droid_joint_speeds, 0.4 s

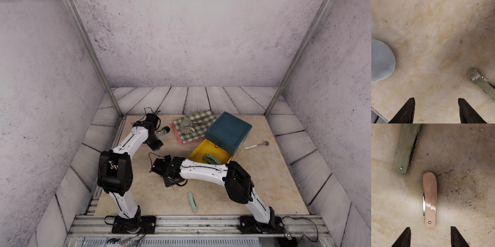R joints 70 128 107 -59 11 47, 201 125 72, 23 9 -97, 35 -94 0, 47. L joints -11 102 83 -56 0 38, 384 237 129, 25 -4 -97, -72 -67 -16, 48. Camera -129 57 903, 66 0 -75, 0 -100 0

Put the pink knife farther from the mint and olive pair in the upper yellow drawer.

[-0.01, 0.05, -0.06, 0.16, 0.00, -0.03, 0.50, -0.01, 0.00, 0.10, -0.17, 0.00, 0.00, 0.48]
